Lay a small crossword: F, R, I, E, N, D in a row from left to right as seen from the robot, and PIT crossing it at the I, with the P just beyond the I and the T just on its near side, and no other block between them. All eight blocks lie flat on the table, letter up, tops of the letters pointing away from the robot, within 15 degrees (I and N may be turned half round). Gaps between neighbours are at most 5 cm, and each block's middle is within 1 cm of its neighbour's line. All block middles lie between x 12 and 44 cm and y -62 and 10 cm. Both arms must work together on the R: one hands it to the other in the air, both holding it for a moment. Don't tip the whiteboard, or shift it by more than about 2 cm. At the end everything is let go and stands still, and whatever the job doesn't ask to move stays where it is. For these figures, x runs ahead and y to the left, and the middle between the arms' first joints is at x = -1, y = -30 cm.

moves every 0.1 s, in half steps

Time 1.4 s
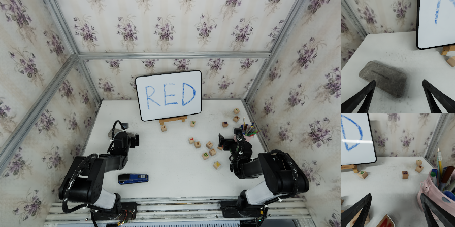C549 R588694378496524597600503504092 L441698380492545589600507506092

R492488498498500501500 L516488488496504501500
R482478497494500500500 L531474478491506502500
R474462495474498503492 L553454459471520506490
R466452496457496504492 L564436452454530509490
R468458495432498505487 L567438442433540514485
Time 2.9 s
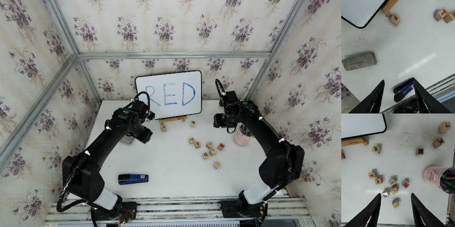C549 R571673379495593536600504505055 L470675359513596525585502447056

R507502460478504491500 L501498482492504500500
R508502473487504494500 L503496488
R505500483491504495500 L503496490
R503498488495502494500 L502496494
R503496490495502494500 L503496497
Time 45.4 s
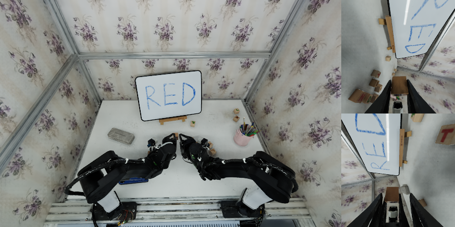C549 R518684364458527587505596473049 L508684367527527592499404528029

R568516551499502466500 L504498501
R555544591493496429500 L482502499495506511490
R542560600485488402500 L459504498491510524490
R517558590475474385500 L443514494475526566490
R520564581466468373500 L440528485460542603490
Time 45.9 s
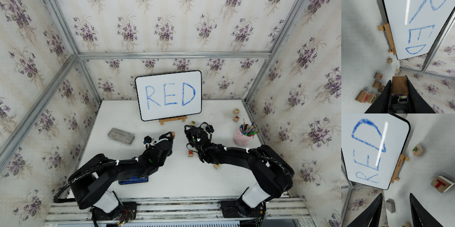C549 R528687383474544586545584470049 L503681368527534590513406532029

R533580574452462370500 L451548475438564626490
R547592568440458370500 L457564462424578634490
R555594562435454381500 L451588446404592628490
R559592557429454394500 L444612428387602623490
R553582534438460420500 L438624413371610600490
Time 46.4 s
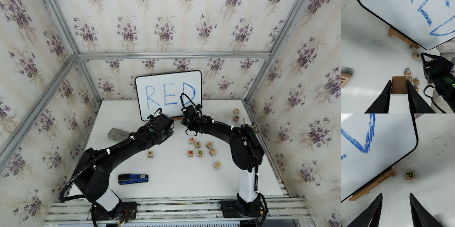C549 R533697405500574567591527470049 L498684372520581555580455538029

R546568515446468441500 L435614400361614576490
R533552487461478464500 L441608395370598546490
R519532478473486480500 L448598393385582525490
R511520478482492491500 L462588401411556514490
R504514487487496496500 L476574424433534510490
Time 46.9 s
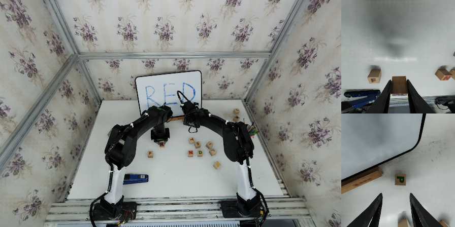C549 R538703406509584554598503478049 L491705364507599489600494508029

R502510492490498499500 L486558448454518509490
R499508496494500500500 L488548461464508510490
R501508496 L485538466472504511490
R503508497 L485530466474502509490
R502506499 L484518468479502508490
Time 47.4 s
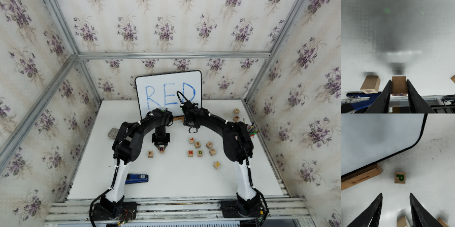C549 R538704405509585551598502479049 L491713362503597477600498503029

L486510469481500507490
L486506471483500508490
R497498503 L486504471483500508490
R497498503 L486504471483500508490
R499498502 L486504471483500508490
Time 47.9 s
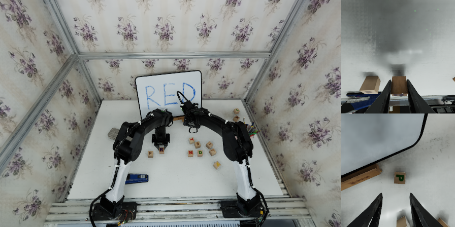C549 R538704405509586551598502479049 L491714361502597475600498503029

L487504473484500506490
L491502481488500505490
L495500488493500502490
L497498495
hold
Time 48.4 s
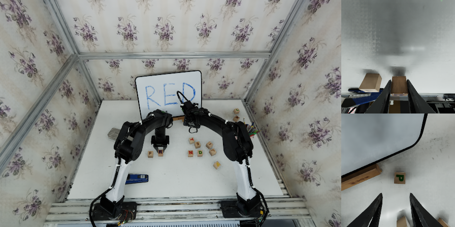C549 R538704405509586551598502479049 L489714358500595469600501502029

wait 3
R507516510498502499500
R517534521495504496500
R518552532493506496500
R517560536493506496500
R510546524495504496500
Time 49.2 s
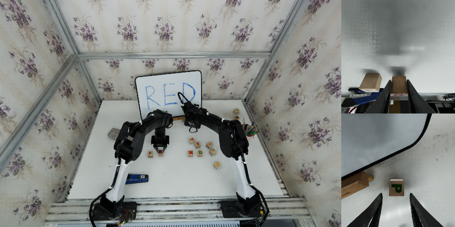C549 R541713409513587547597499475049 L489714358500595469600501502029

R504528516
R498508508
R498496508
R498494508502500501487
R498496506502500501487
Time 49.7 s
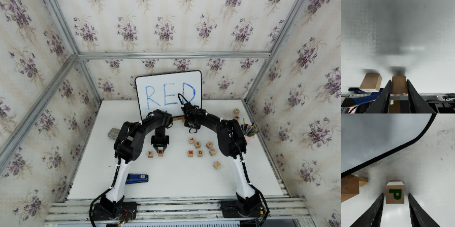C549 R542715410513588546597499475041 L489714358500595469600501503029

R498496506502500501492
R498496506
R498496506
R499498504
R500502500498500499481 L499504502498500501490
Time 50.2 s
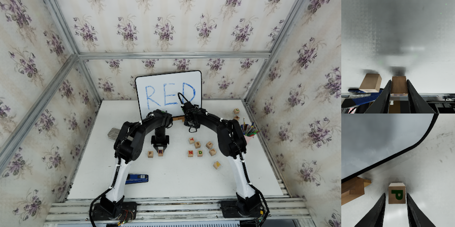C549 R541714411513587547597499475033 L489714358500595469600501503029

R501504498498500499481 L499510502
R501504498498500499489 L499510502498500501508
R503504497498500499490 L499510502
R504504495498500499490 L500510500
R504504495 L500510500
